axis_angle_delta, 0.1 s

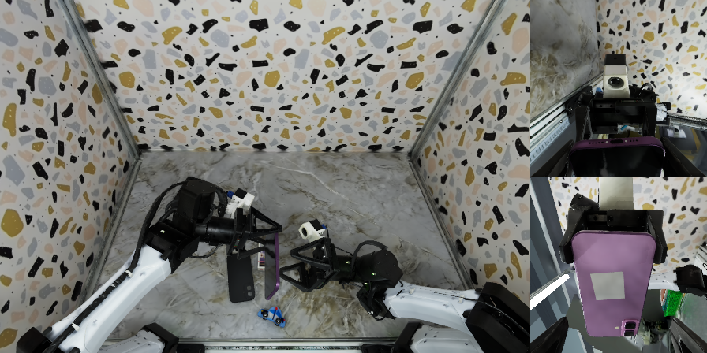R 134 0 286, -3 96 26, -2 26 -96, 92. L 191 42 300, 2 -96 -28, 3 -28 96, 72. Camera -138 62 889, 65 -1 -76, 0 -100 1

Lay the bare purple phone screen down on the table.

right position: 0.0 0.2 0.0; rotation: 0.01 1.00 0.06 0.5; gripper: 9.3
left position: 0.1 0.0 0.0; rotation: 0.12 0.08 0.99 0.4; gripper: 6.1
